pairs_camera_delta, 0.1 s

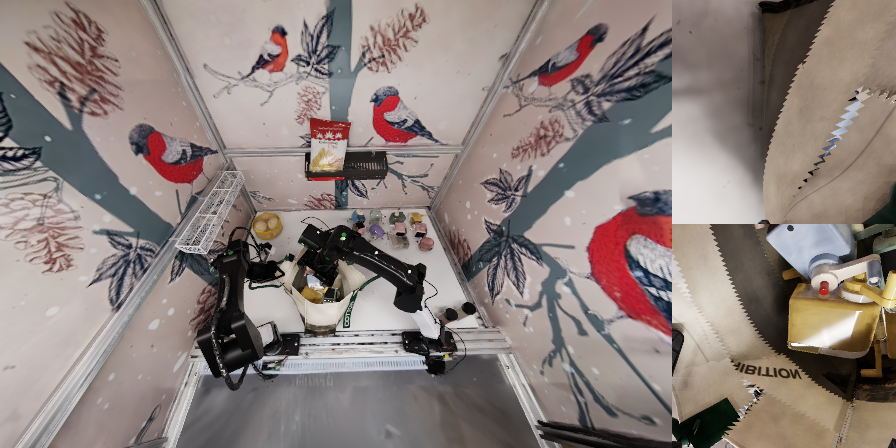R -84 186 674, -41 62 67, 82 57 -3, 90. L -224 204 760, 53 32 79, 84 -32 -44, 10. Camera 884, 0 -65 -76

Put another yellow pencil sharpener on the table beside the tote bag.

R: position x=+0 y=+3 z=+3 rotation rx=+0.0 ry=+0.8 rz=-0.2 grip=+1 | L: grip=-6
